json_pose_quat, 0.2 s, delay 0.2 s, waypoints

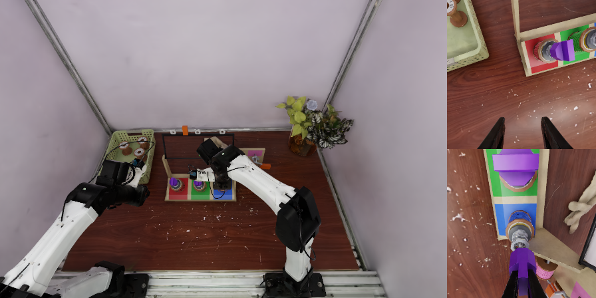R 330 -59 175, 35 0 -94, 94 -3 35, 8. L 267 235 193, 49 -15 -86, -27 -96 1, 39. Camera -112 -68 900, 63 0 -77, -1 -100 -1
{"right": {"position": [0.330, -0.059, 0.175], "rotation": [0.121, 0.706, 0.686, 0.128], "gripper": 0.008}, "left": {"position": [0.267, 0.235, 0.193], "rotation": [0.042, 0.955, -0.129, 0.264], "gripper": 0.039}}

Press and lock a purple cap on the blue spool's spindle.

{"right": {"position": [0.328, -0.060, 0.173], "rotation": [0.120, 0.708, 0.686, 0.121], "gripper": 0.000}, "left": {"rotation": [0.037, 0.955, -0.130, 0.263], "gripper": 0.040}}
